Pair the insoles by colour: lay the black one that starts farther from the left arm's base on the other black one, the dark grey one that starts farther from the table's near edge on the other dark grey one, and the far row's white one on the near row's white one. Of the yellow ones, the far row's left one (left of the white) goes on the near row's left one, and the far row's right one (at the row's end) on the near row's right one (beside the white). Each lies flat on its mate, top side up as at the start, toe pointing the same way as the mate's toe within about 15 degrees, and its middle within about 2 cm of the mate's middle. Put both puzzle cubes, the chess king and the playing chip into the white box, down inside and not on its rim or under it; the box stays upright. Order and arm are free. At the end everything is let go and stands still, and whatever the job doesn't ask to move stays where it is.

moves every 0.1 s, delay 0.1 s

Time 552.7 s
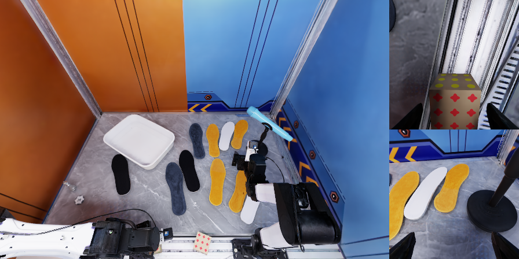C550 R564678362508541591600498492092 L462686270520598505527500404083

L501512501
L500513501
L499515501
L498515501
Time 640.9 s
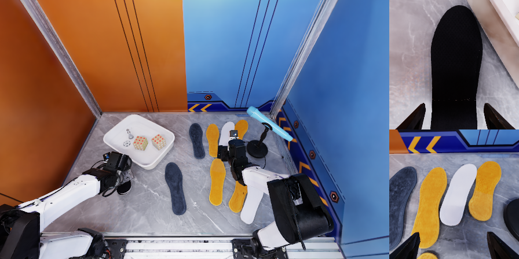C550 R541675371498557582600497504081 L411682335475587543585498553076

R467516503478498498500 L509466478
R469516502479498497500 L509468474
R469516500480498497500 L506471476498497502500
R473516497480498497500 L501478478498496503500
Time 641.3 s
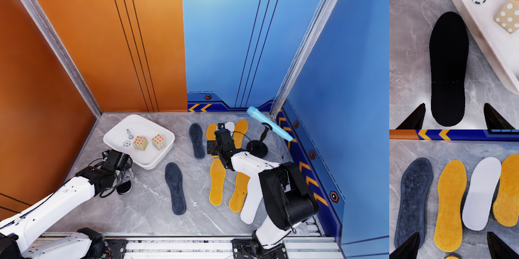C550 R529675375495569572600497509081 L417673330478587544586496550076

R476515498482498497500 L499482481498496503500
R479513497485499498500 L497484484499496503500
R486513494488499498500 L495485489501496503500
R488512493489499499500 L494486494502497503500
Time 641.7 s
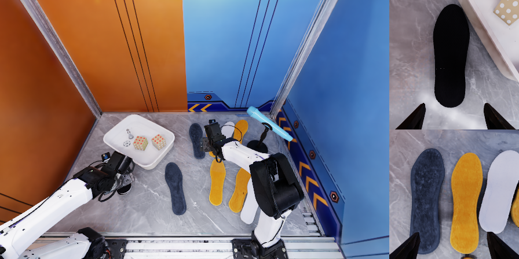C550 R521676377495577564599497512081 L419671325477588541586499552076

R489510494491499499500 L493488497502497503500
R488508497492500499500 L494489500502498502500
R488507498493499500500 L495489501502498502500
R489507498494499500500 L495489501502499502500
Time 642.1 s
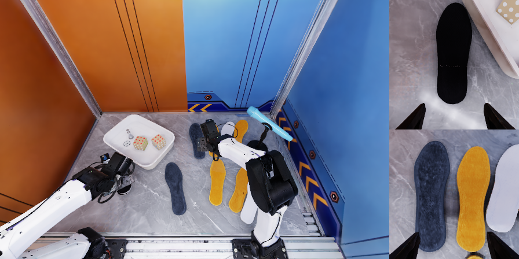C550 R518677377495580560599497513081 L418671324476588540585499552076

R490507498494500499500 L495489501502499502500
R489507498494500499500 L495491501502499502500
R490507498494500499500 L496494501
R494507496495500499500 L497497500
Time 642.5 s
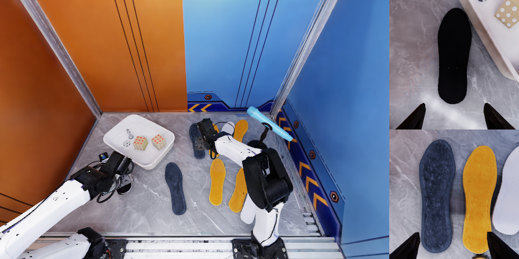C550 R515677378494581558599497514081 L418668324475587541585499553076

R498507496496500499500
R499507496496500499500
R498506496497500500500
R498506496497500500500
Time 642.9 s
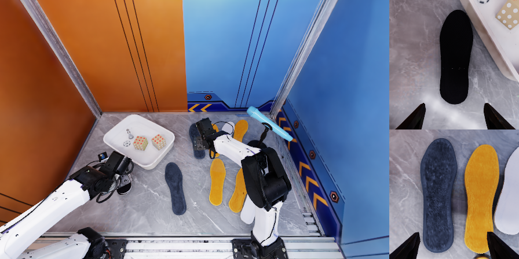C550 R515677378495582557599497514081 L417668324474587541585500553076

R498505497
R498504498
R499502499
hold
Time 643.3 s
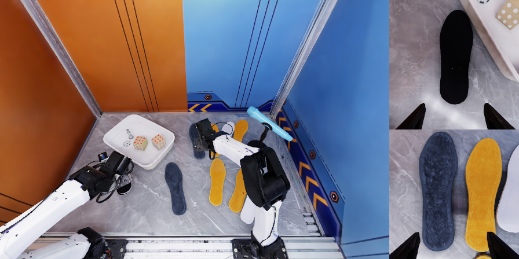C550 R515679377495584555599497514081 L417668324474587541585500553076

hold
hold
hold
hold
R500498501
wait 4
R492504511
R485509522
R479518530500499499500
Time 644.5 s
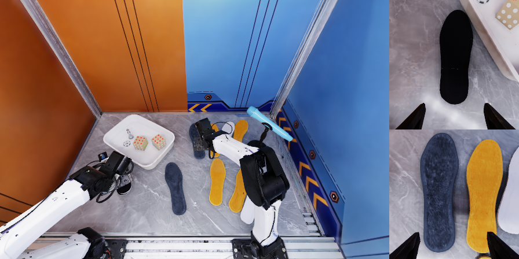C550 R513678380494583556599498514081 L417668324474587541585500553076

R479526527
R483527522
R490526515498499499500
R495523509
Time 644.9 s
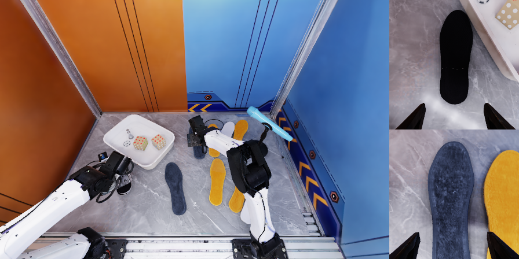C550 R506686389493583555599498515081 L417668324474587541585500553076

R498522505
R498516505
R498514504
R499512504
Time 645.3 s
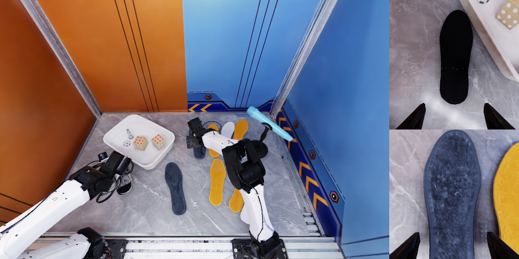C550 R506692389494584553599497515081 L417668324474587541585500553076

R499512503
R500515501
R501518499
R502520498
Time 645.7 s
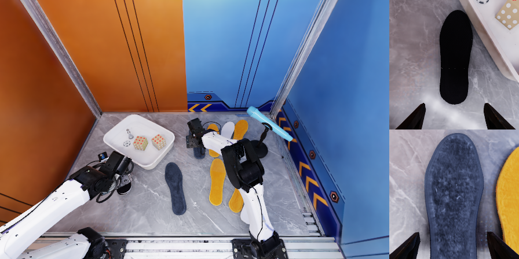C550 R505692391493583555599498515081 L417668324474587541585500553076

R502520497
R503519496
R503516495
R503514495
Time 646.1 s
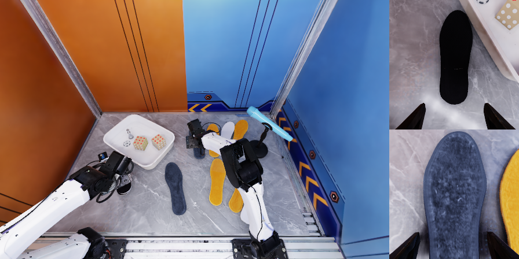C550 R505694392493583556599498515081 L417668324474587542585500553076

R503514495
R503514495
R503512495
R503509496
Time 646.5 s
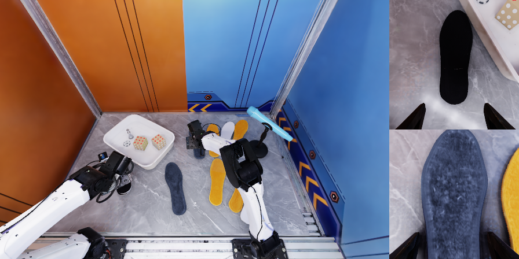C550 R505695391493583556599498515081 L417668324474587542585500553076

R503509495
R503509495
R503509494497500498500
R503509494497500498500
